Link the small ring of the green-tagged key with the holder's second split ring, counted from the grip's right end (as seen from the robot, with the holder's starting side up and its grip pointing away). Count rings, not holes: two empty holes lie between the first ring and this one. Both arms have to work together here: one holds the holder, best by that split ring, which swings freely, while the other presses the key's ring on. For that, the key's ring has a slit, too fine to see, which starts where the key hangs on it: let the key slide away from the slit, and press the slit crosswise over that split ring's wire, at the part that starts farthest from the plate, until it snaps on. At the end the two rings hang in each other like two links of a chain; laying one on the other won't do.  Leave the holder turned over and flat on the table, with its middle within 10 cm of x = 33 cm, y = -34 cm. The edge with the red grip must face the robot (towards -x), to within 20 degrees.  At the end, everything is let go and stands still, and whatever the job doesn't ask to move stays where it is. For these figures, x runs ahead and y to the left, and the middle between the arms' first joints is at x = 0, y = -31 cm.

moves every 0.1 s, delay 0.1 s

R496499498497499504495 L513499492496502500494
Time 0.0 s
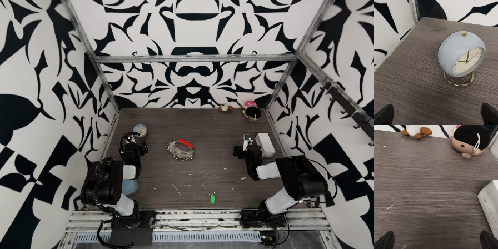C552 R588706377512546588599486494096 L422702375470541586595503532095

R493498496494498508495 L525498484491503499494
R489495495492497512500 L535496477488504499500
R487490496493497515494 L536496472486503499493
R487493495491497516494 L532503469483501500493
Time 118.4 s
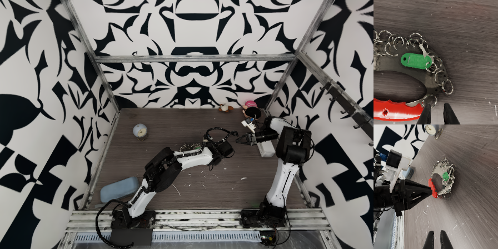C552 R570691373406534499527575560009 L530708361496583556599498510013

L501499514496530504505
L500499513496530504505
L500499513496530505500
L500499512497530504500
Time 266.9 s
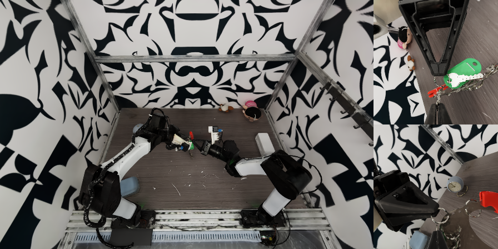C552 R508671362413500549531577556001 L500671365574557535466577446001

hold
hold
hold
hold
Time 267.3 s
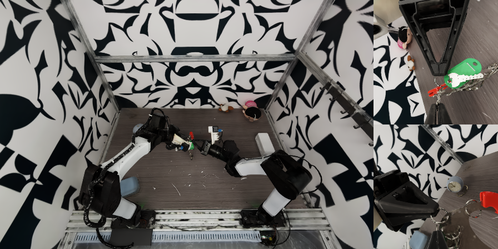C552 R508672362413500549532577556001 L500671365574557535466577446001

hold
hold
hold
hold
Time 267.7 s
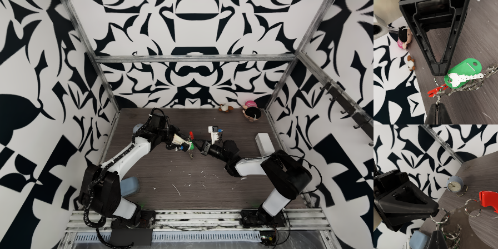C552 R508672362413500549532577556001 L500671365574557535466577446001

hold
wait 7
R499499501
R498499502
R497499503
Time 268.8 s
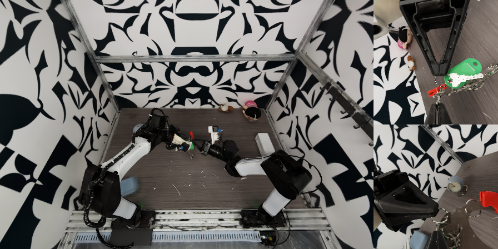C552 R508671362413500549532577556001 L500671365574557535466577446001

R496499503
R496500503
R496500503 L500502499
R495500504 L500502499
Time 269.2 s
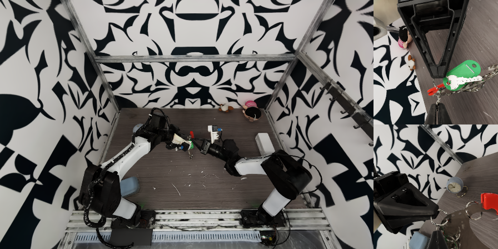C552 R507671363413501549532577556001 L500671365574557536466577446001

R495500504 L500502498
R494500504 L500502498
R494500504 L500502498
R493500504 L500502498
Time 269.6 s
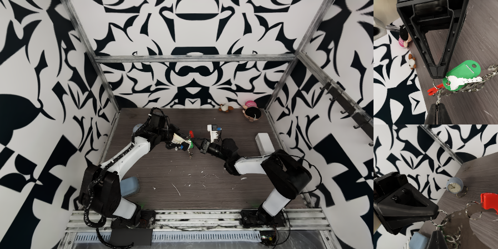C552 R507671364413501549532577555001 L499671366574557537467578447001

R493500504 L501502497
R492499504 L502502496
R492499504 L502502496
R493498503 L503502495
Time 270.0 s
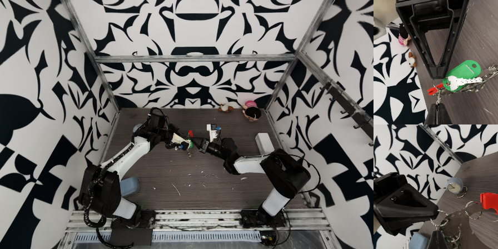C552 R506671364413502549532577555001 L498671366573557538467578446001

R494498503 L503502495
R494497502 L503502495
R495498501 L502502496
R495498501 L501502497
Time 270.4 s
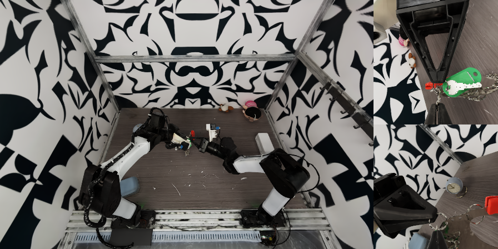C552 R505671365413502549533577555001 L499671366573557537467578446001

R496498501 L502502497
R497498500 L502502496
R497497500 L503502496
R497497500 L503502496
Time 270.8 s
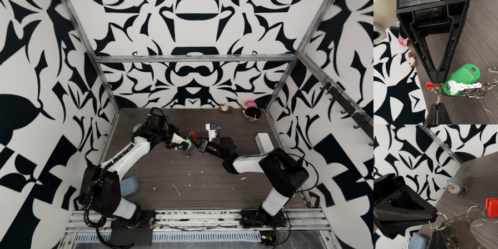C552 R505671365413502549533577555001 L498671366573557538467578446001

R497497500 L503502496
R497498500 L503502496
R497498500 L503502496
R497497500 L503502496
